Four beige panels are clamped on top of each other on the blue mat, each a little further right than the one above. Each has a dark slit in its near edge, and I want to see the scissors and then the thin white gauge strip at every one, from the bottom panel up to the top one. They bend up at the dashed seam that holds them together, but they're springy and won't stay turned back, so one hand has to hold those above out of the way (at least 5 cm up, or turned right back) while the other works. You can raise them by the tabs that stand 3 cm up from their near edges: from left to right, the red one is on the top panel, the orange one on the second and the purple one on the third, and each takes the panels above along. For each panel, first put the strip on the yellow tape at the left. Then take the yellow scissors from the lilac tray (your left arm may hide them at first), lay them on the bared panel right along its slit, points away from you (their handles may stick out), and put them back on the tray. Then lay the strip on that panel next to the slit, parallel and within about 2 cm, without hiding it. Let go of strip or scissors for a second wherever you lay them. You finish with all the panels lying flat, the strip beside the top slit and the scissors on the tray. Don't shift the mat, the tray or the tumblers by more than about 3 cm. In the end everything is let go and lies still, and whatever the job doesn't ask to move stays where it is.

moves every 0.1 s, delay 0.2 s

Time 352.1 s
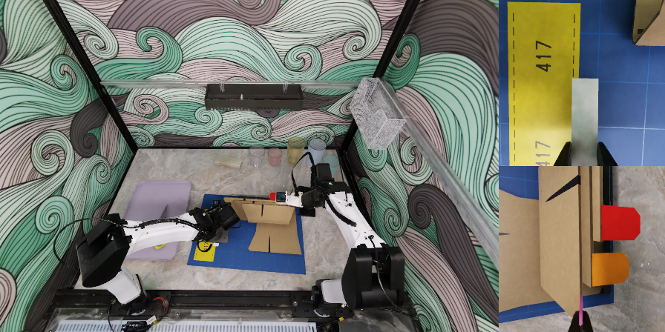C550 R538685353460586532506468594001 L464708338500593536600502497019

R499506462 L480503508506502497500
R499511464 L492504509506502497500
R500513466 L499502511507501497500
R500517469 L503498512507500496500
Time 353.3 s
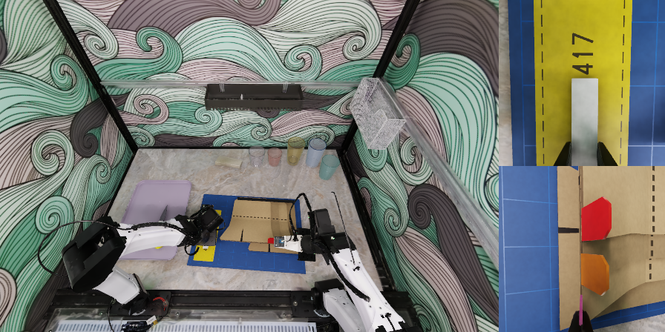C550 R535702324459586531505469595001 L456718338503593537600499495019

R502527494 L498489507504499500500
R503523496 L498489507504499500500
R503521497 L498489506504499500500
R503514498 L499490506504499500500
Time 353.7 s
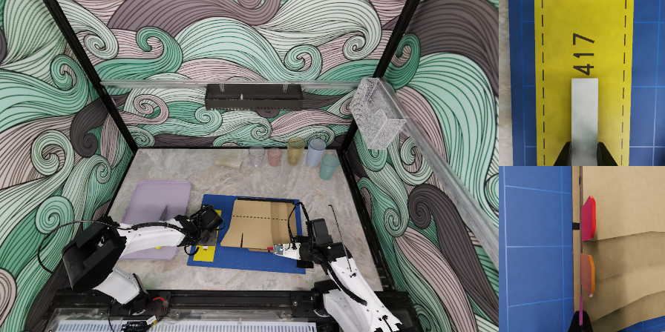C550 R535712321459586532505468594001 L456717339502593537600499495019

R503508499 L499493504
R503504499500501499519 L500496503
R503504499500501499519 L500498501
R503504500499502499515 L501499501
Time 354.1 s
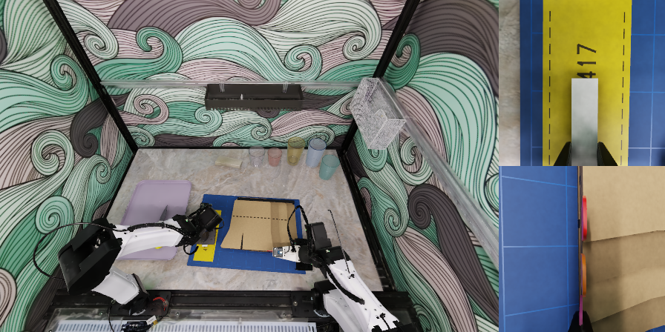C550 R535714321459585532504466594005 L455715340502592540600500496019

R506505500499505498500
R507505500498505498500
R507505500498505498500
R506503501499505498522
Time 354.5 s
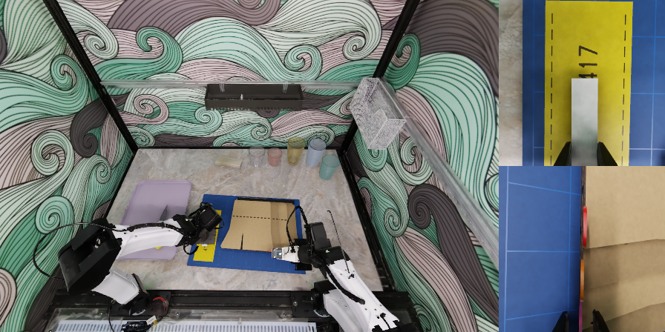C550 R534714321457585532502466594020 L455715340502591541600500496019

R505502501499504498522
R505502501499503499512
R503500501
hold
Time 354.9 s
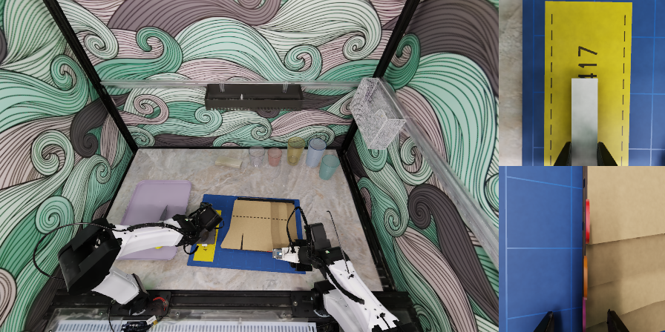C550 R535715321459585532504467594041 L455715340502591541600500496019

hold
R494497499
R489495500
R490495500
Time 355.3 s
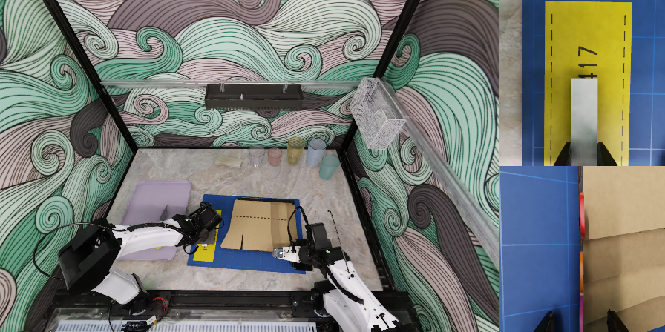C550 R536715321460586533506467594041 L455715340502591541600500496019

R489494503
R489493506
R487493507
R488492509503502501500
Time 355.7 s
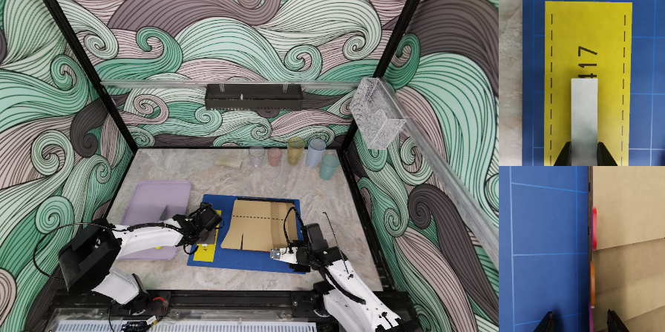C550 R533715319460587530504469595041 L455715340502591541600500496019

R489492510503502501500
R488492510504502501500
R488493510504501501500
R490492511504501502500
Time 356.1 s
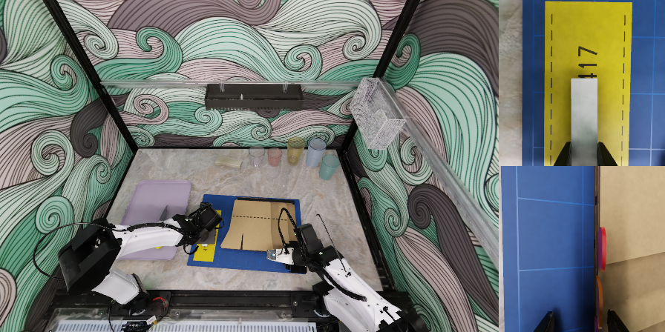C550 R530716319461587529504470595041 L455715340502591541600500496019

R493491511504501502500
R494491510504501502500
R494490509504500502500
R494491508504500502500
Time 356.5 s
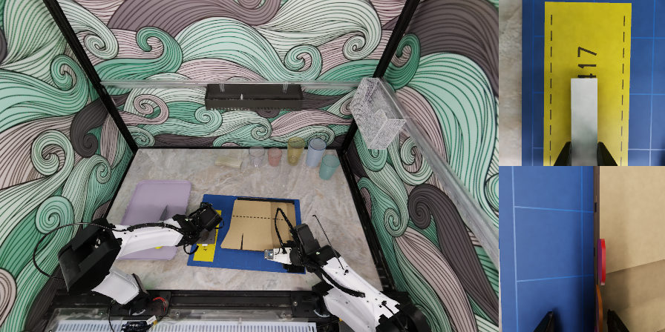C550 R529717319462588530505470595041 L455715340502591541600500496019

R495491508504500502500
R495491508504499502500
R496493506503499501500
R497495504
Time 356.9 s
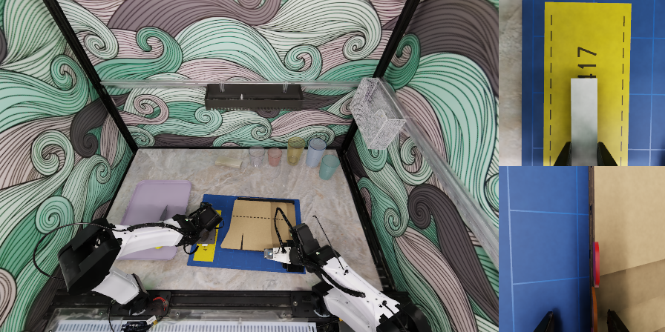C550 R528716320461587531505469595041 L455715340502591541600500496018

R499498501
hold
hold
hold
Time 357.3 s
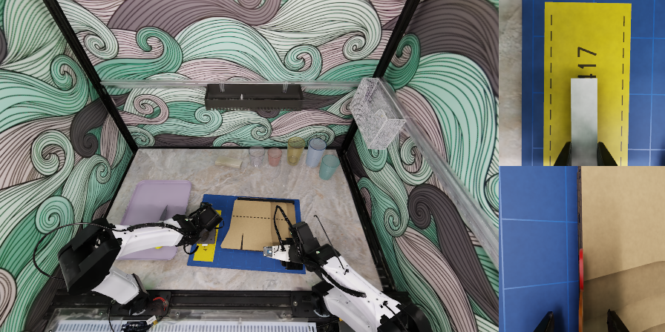C550 R527714322460586533505467594041 L455715340502591541600500496018

R500501501500500500478 L500504500
R499501502500500500478 L500508500
R499501502500500500468 L500509499
R500501502500500500480 L498511498
R500500501500500500494 L496512496498500502514
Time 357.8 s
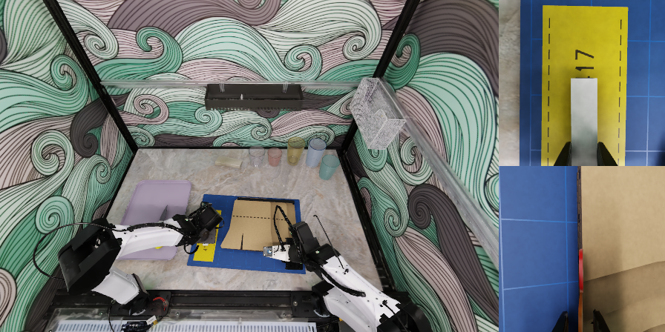C550 R527714322460586533505467594013 L456715341503591542600498496018

R500500501 L495512495497500502514
L495511495497500502510
L494511495497500502500
L494511494497500502500
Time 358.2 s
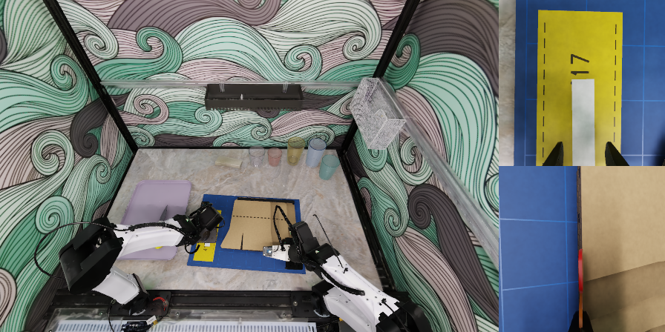C550 R527714322461586532506467594001 L457715341504590543600497496031

L494511494497500502500
R499493501 L494509495497500502509
R499487501 L497505498499500501509
R499480502 L499491500500500501505
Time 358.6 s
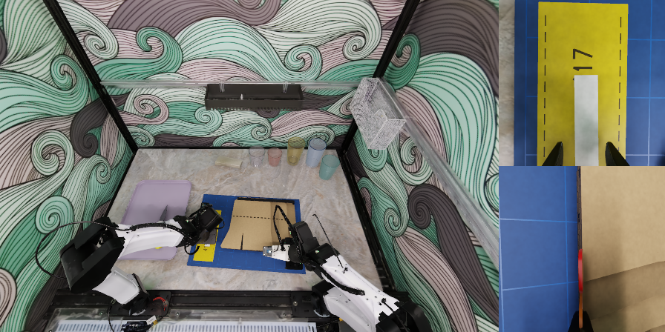C550 R527714322461586532506467594002 L456717340503591541600499496035

R499475503 L499480500
R500471505 L497468500
R500467508 L496456502
R500465512 L488458504
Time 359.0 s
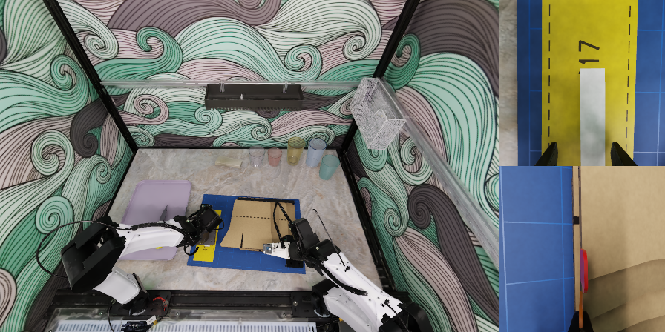C550 R527709322462587531506469595002 L455716339501592539600500496040

R500465515 L478467503
R500466519 L466481501499501502508
R500467522 L460489501498502502508
R500469526 L456494500499504502508
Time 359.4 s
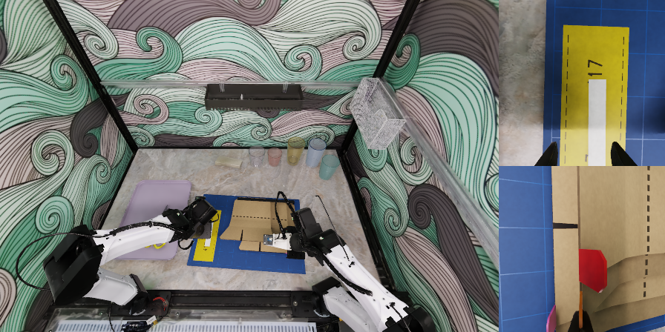C550 R527699327462587532506468595002 L451706342503591542600498498041

R500471529 L456497499498505502500
R500474532 L459498500499506502505
R500477533 L461498502500506501500
R500483535 L461500502500507501500
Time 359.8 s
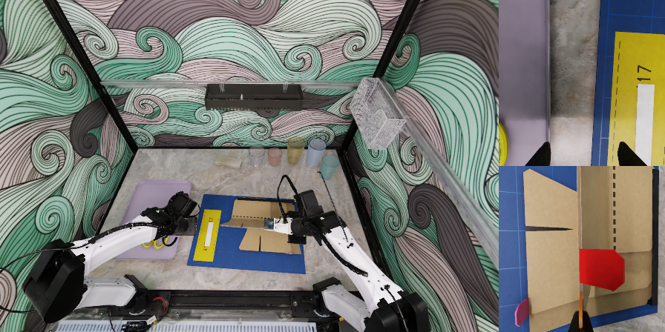C550 R528689337462587532506468595002 L435704344501592540600499500052

R499487536 L462500503501507500500
R499492536 L464500506502508500500
R499496535 L466500507503508500500
R499500534 L467500509503508500500
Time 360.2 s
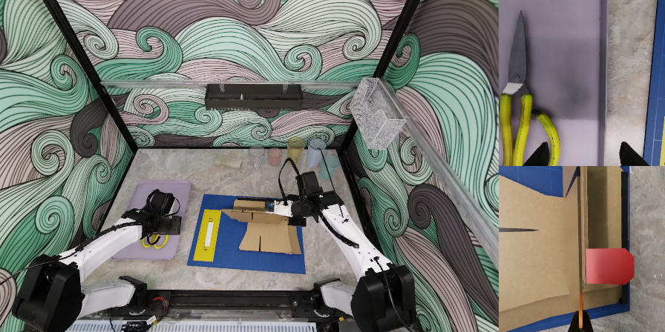C550 R529684348462587532506468595002 L421706344499593538600500501053

R499502532 L469499509504508500500
R498502523501498502499 L481498508504508499500
R498503521502498502499 L486499507504508499500
R498505520 L490499507503508499500
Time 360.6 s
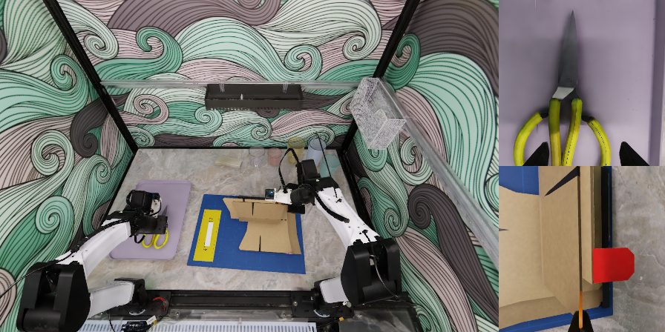C550 R530685360462587531506469595002 L406708345499593538600501501053

R498505518 L491499507503506499500
R497505517 L496498506502505500500
R497505513 L502496506503504500500
R497504512 L504496505503503499500
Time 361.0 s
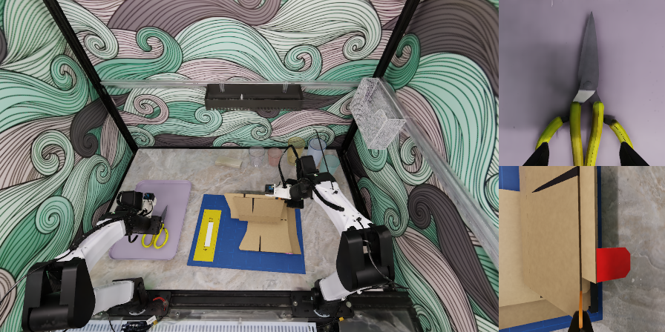C550 R530687365462587531506468595002 L403709345501593538600500497053

R497504510 L503495506503502499500
R497504509 L503495505503502499500
R497504508 L503495505503502499500
R497504508 L502496505503502500500
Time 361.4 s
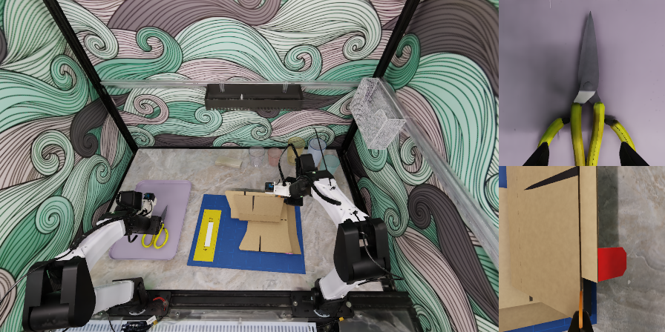C550 R530689368462587532506468595002 L403709346501593538600501495053

R497504507 L502496504
R497503505 L501496503
R497501502 L500497502
R496500501 L500497501
